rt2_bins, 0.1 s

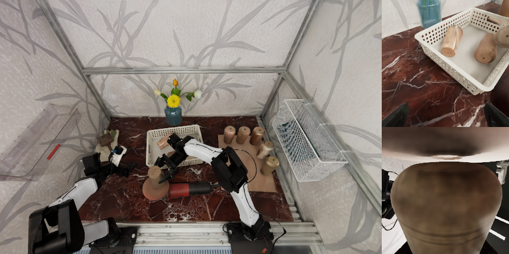R 205 105 195, -66 75 -9, -75 -66 1, 62. L 328 274 127, 68 -56 -47, -63 -78 1, 95. Camera -91 -45 878, 64 -1 -76, -4 -100 -1

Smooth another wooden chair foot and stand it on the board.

0 128 128 128 128 128 128 196 128 128 128 128 128 128 0
